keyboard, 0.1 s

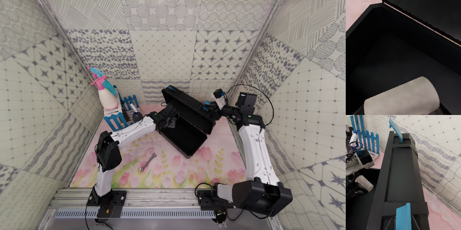R 193 444 434, -64 34 69, 68 -15 71, 12. L -28 643 474, 12 78 62, 98 1 -20, 66. Camera 802, 0 77 64, 100 0 0

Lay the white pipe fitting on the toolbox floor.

R> z14 L> r1 x41
